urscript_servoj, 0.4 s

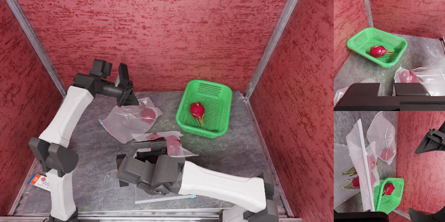R joints 78 87 91 -67 51 -32, 204 -55 289, 82 12 -56, 56 5 83, 73. L joints -17 119 132 -64 48 41, 426 62 276, 19 -84 -51, -97 -23 1, 0. Camera -119 -61 886, 64 -1 -77, 0 -100 1
servoj([1.3617, 1.5182, 1.5916, -1.1656, 0.8907, -0.5645]) # right
rq_move(2) # right
servoj([-0.2947, 2.0716, 2.3080, -1.1149, 0.8373, 0.7173]) # left
rq_move(255) # left

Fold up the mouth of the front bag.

servoj([1.1657, 1.6244, 1.8834, -1.1805, 0.7773, -0.6799]) # right
rq_move(4) # right
